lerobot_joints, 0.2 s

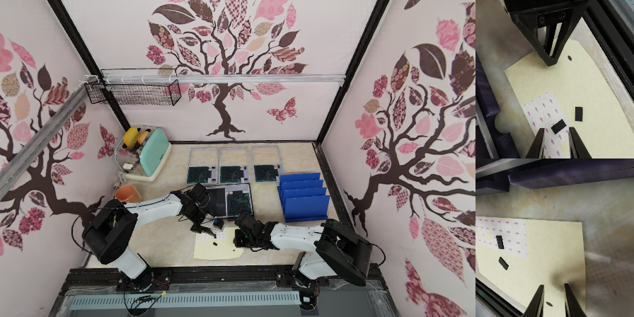R joints 56 78 26 -9 -9 57, 135 -54 20, 14 49 -86, 8 -87 -49, 19. L joints -38 95 51 -37 36 73, 169 44 52, -26 -53 -81, -90 43 1, 23. Camera -127 -62 892, 64 0 -77, -2 -100 -1
{"right_j1.pos": 55.7, "right_j2.pos": 77.7, "right_j3.pos": 26.3, "right_j4.pos": -8.9, "right_j5.pos": -9.5, "right_j6.pos": 56.7, "right_grip.pos": 21, "left_j1.pos": -38.1, "left_j2.pos": 95.0, "left_j3.pos": 51.0, "left_j4.pos": -36.6, "left_j5.pos": 35.6, "left_j6.pos": 73.2, "left_grip.pos": 25}

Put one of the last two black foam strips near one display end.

{"right_j1.pos": 55.9, "right_j2.pos": 79.2, "right_j3.pos": 25.4, "right_j4.pos": -4.6, "right_j5.pos": -9.4, "right_j6.pos": 56.8, "right_grip.pos": 20, "left_j1.pos": -39.6, "left_j2.pos": 91.4, "left_j3.pos": 48.4, "left_j4.pos": -38.9, "left_j5.pos": 40.8, "left_j6.pos": 76.1, "left_grip.pos": 24}
